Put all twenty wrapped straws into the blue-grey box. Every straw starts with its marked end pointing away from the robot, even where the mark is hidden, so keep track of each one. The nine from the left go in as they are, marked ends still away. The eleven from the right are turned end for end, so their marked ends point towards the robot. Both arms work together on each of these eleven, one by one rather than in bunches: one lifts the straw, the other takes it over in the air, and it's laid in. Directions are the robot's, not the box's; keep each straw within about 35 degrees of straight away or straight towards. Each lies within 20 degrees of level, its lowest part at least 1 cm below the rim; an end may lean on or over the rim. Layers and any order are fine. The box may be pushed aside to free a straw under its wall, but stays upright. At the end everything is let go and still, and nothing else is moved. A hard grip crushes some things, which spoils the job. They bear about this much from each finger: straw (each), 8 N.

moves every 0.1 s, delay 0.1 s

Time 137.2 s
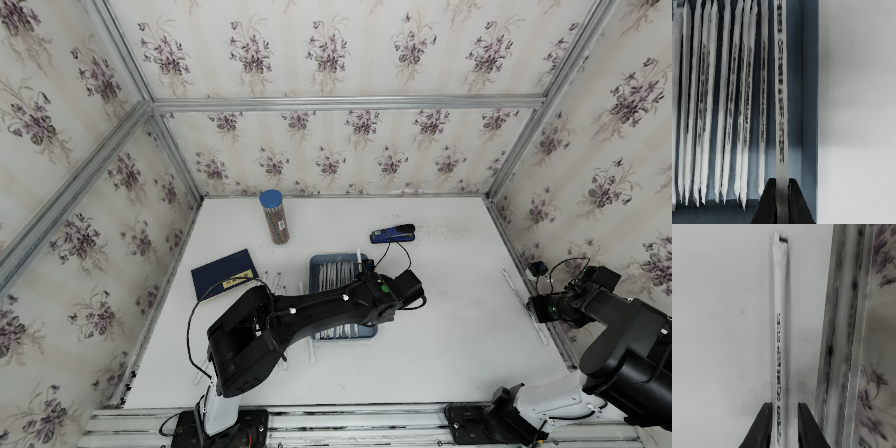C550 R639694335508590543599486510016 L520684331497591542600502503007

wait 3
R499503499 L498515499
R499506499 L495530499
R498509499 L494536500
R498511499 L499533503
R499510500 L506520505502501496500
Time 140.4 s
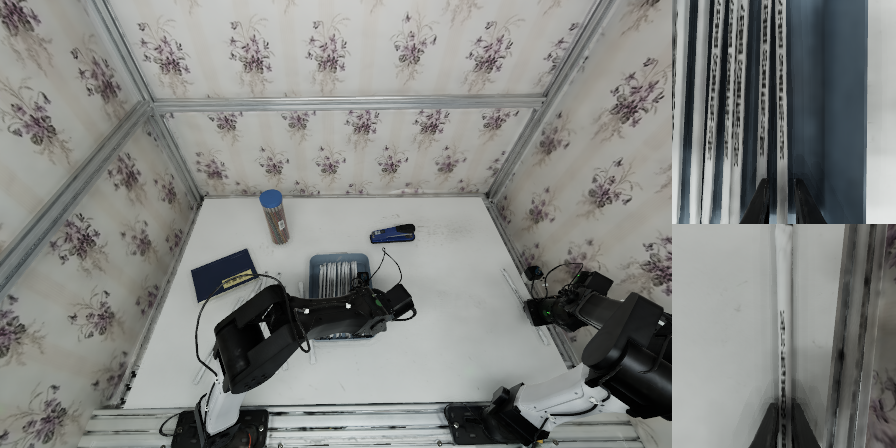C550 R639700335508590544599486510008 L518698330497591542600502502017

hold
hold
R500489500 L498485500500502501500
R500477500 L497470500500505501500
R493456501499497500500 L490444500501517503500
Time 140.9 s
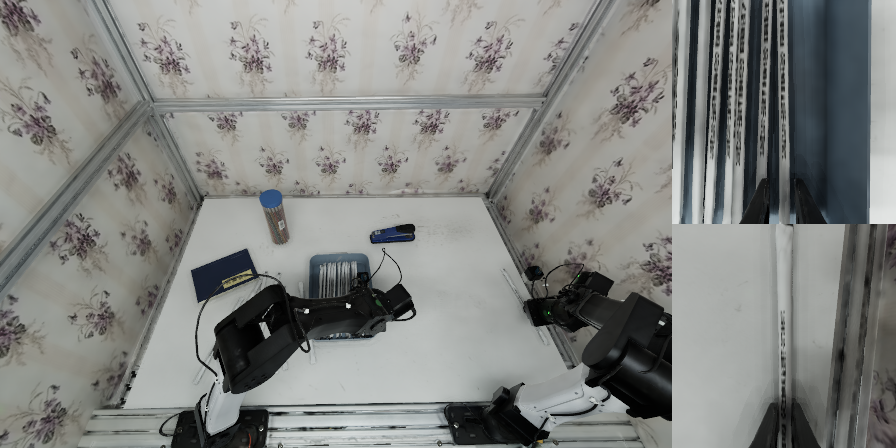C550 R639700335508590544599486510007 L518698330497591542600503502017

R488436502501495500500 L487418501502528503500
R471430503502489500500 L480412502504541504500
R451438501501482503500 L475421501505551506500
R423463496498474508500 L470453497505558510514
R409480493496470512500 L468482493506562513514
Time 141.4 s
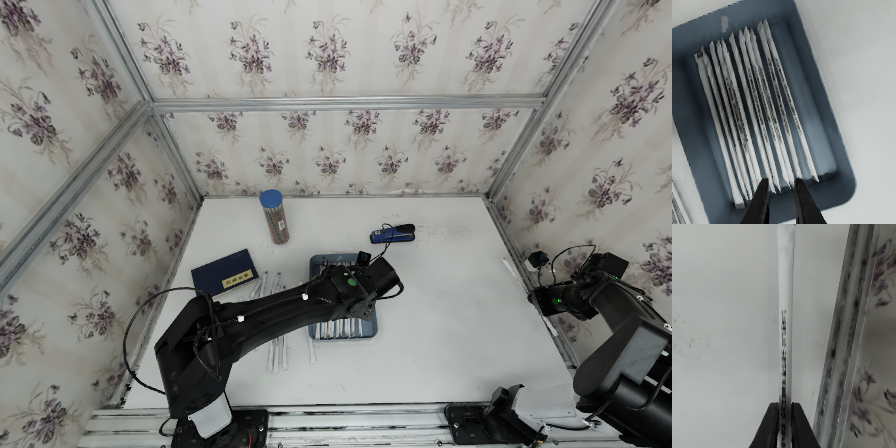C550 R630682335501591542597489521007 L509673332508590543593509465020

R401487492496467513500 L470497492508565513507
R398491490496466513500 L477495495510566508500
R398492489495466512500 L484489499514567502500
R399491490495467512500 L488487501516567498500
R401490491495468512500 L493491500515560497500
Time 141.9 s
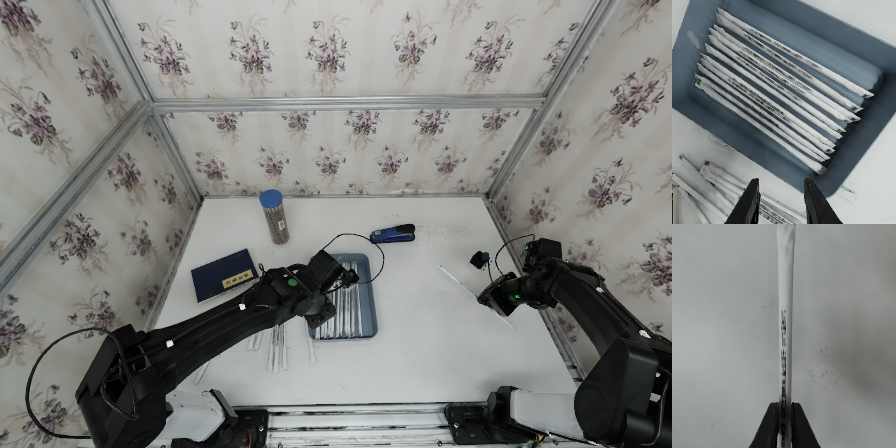C550 R596680334475592530581503558007 L492674330519592534551521416030

R402490491493470511500 L498494499514553496500
R403489494492471510500 L507494499512539494500
R403486497492471510500 L511492499510527494500
R405486497491472509500 L514488500509517493500
R407486495490473509500 L514486502507510493500
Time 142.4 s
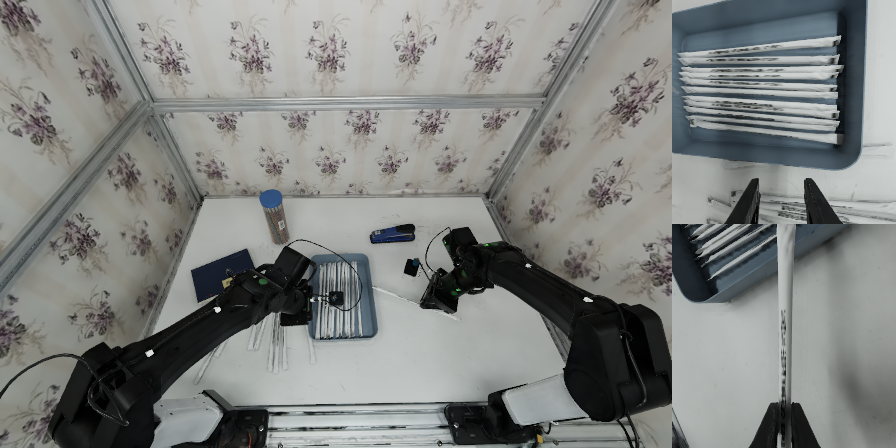C550 R554681332458591499540519590007 L485676330536590525500527404030

R417486493490476507500 L511486502506506493500
R427486491490479506500 L510487502505504493500
R448486490492485505500 L509487502505503494500
R464486489494489504500 L507489502504502495500
R482486489496493504500 L508498503502501497500
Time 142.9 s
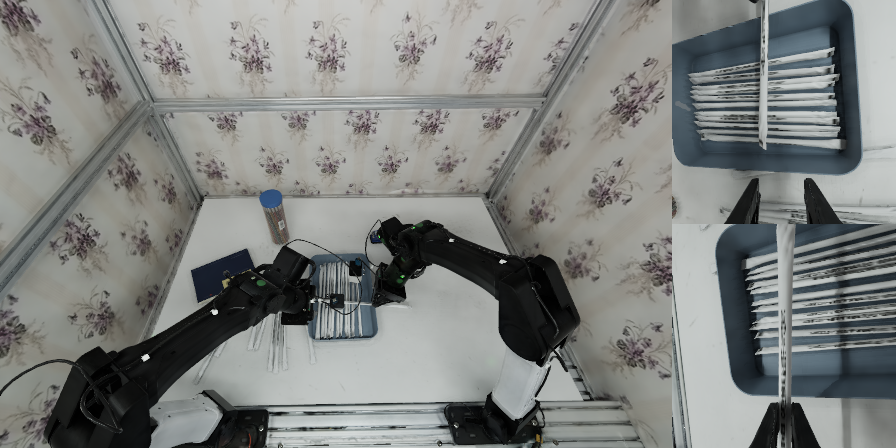C550 R525681333458588477512530595007 L487675330541588526494531405030

R489486492497496504500 L510507504
R492487493498497504500 L513514504
R492488495499498504500 L515520505
R492488496499498504500 L513520504
R491488496500498504500 L509515505
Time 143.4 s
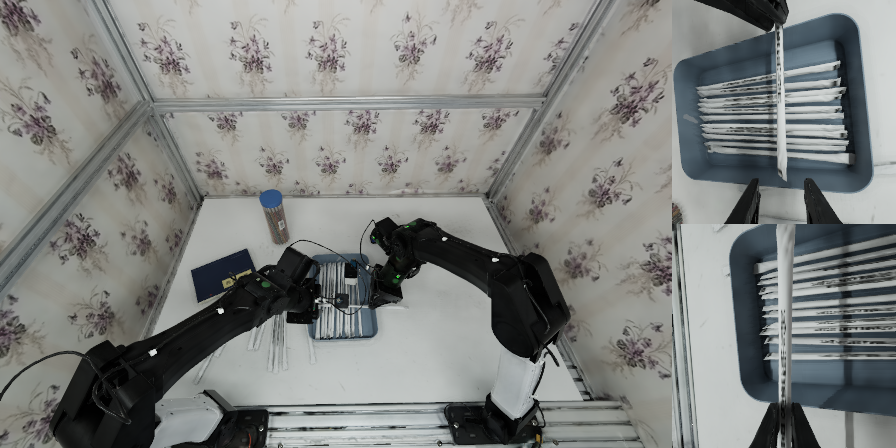C550 R523680331458587472508533594007 L491676332544585527493533406030

R492490497500498503500 L504509504
R494493497 L502507503
R497495498 L500507502499497502500
R500498499 L499508501498498502500
L499509500498498502500
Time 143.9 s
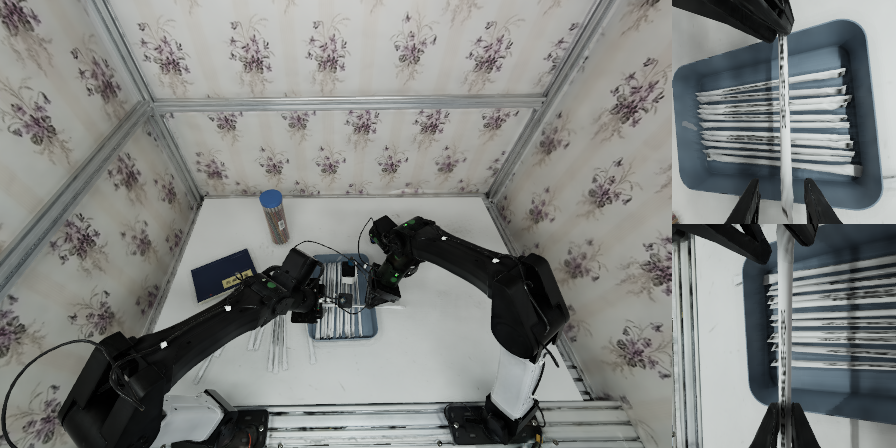C550 R521678330457585471505534594007 L493677333546585528494534406030

L499509500498498502500
L498507500498498502500
L499504500
hold
hold
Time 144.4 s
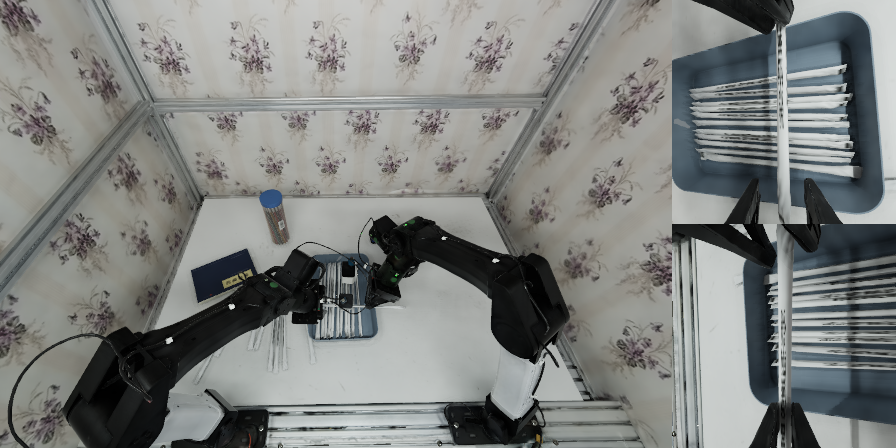C550 R521678330457585471505534594007 L493679333544586527495533406030

hold
hold
L500500500500500500478
L500500500500500500478
L500500500500500500490
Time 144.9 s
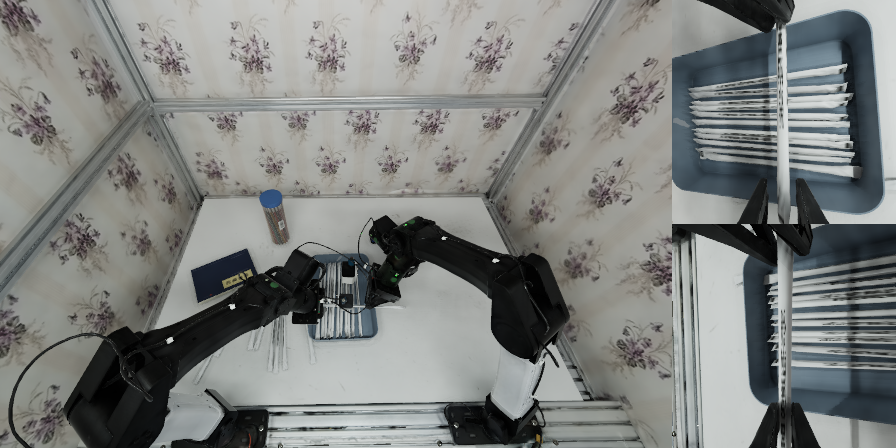C550 R521678330457585471505534594007 L493679333544586527495532406013

hold
hold
hold
hold
hold
R500500501500500500510
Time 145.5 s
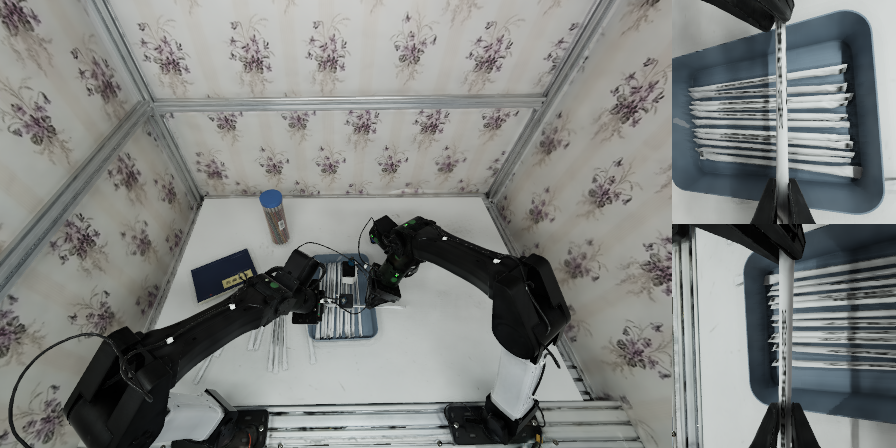C550 R521678330456585471505534594007 L493679333544586527495532406007

R500500500500500500510
R500500500500500500505
hold
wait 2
R506497501
R512494502
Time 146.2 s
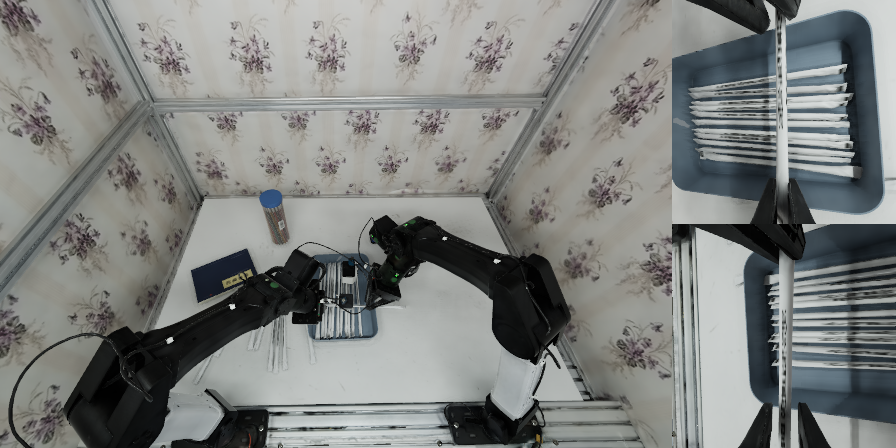C550 R521677330456585471505534594016 L493679333544586527495532406007

R523484503500503500500
R532475504500506500500
R541468500502518499500 L501500500500498500500
R544466494504528499500 L503500500499495500500
R548472488506541497500 L510500498497483500500
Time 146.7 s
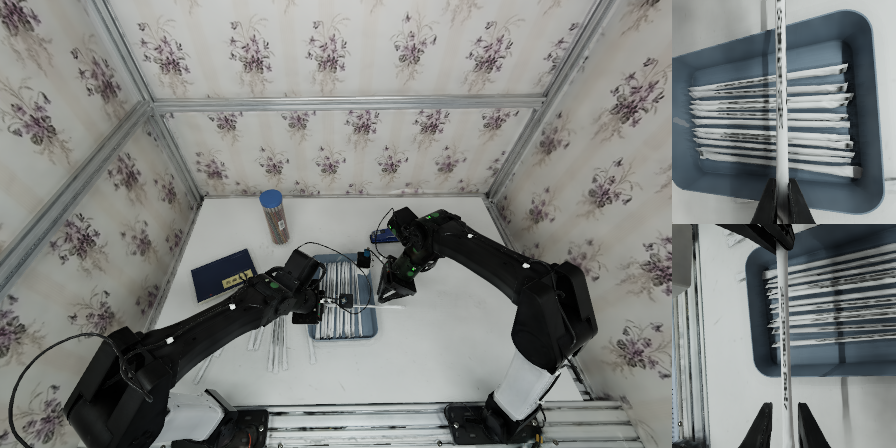C550 R528671332453585477509531595016 L493679333543586527495532406007

R548477494509551496500 L517499498494472499500
R549490499509558494524 L525498499492458498500
R550498505508562493524 L528496503492447496500
R551504508508565492512 L528497504492439494500
R554504509508566491500 L525500504491434493500
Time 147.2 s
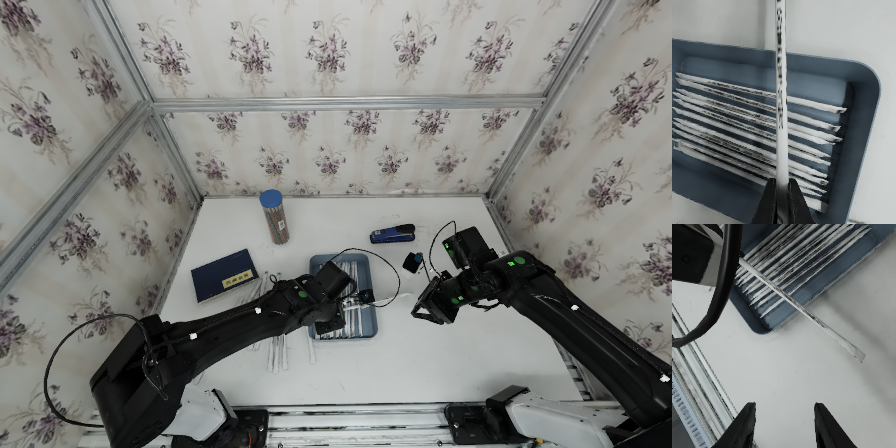C550 R549661321455588517564518574039 L503681328532589533529524407007

R556502509507567490500 L522502504492432492500
R557501507507566489500 L521503503493431491500
R550501506505557489500 L520504501495432490500
R545503504503549490500 L519504500497433489500
R533502505502535492500 L514504499499441491500
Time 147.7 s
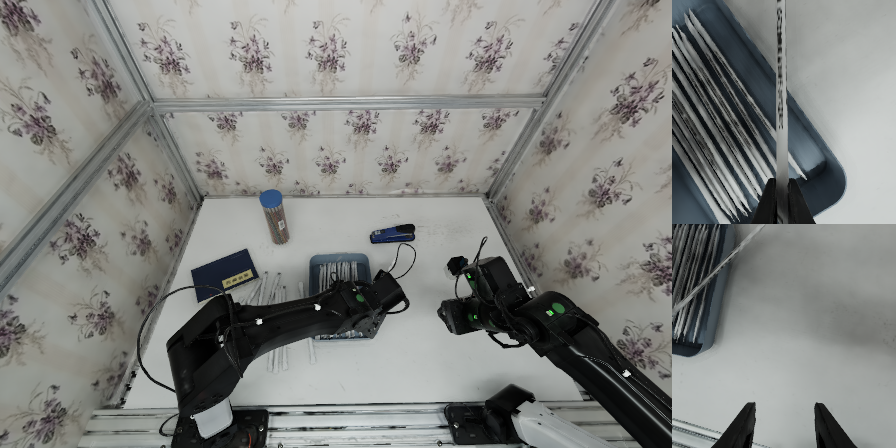C550 R566662319488589544599505516040 L519683326512591539587509451007

R523501505502524494500 L508503499500449493500
R514500505502515496500 L499501501501464497500
R509500506502509497500 L493499502502476500500
R506500507502507497500 L490498503502486502500
R505499507502505497500 L491497503502492503500
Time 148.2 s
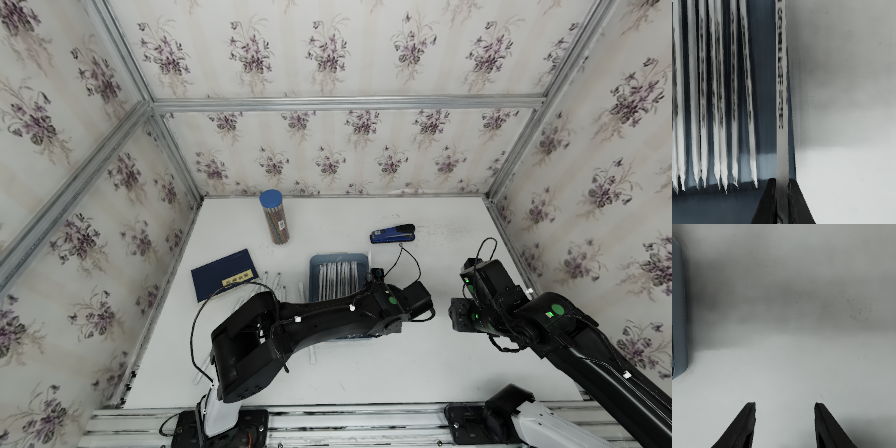C550 R572662318501589545600501494040 L525685325501592540600500498007

R505499507502505497500 L493497503502496503500
R503499506502503498500 L494497503502498503500
R502498505 L494498503502499504500
R500498504 L495498503502499503500
R499498503 L497499502
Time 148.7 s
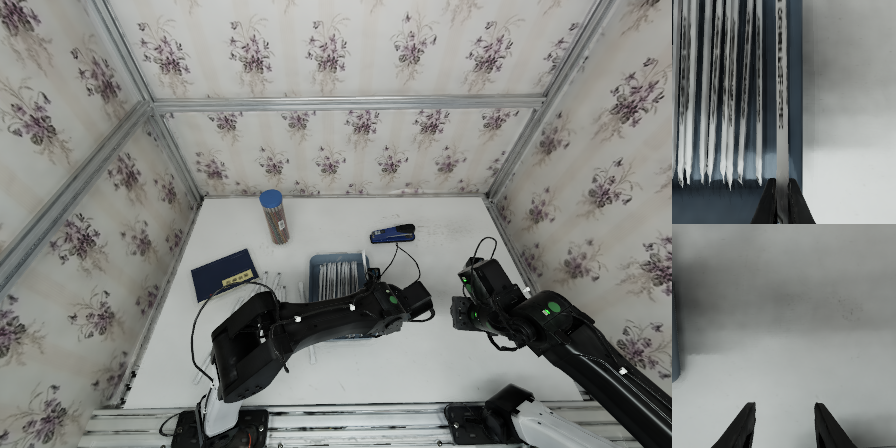C550 R574662319506589545600499490040 L524685325498591541600501503007

R499499502 L498500501
R499499501
hold
hold
hold
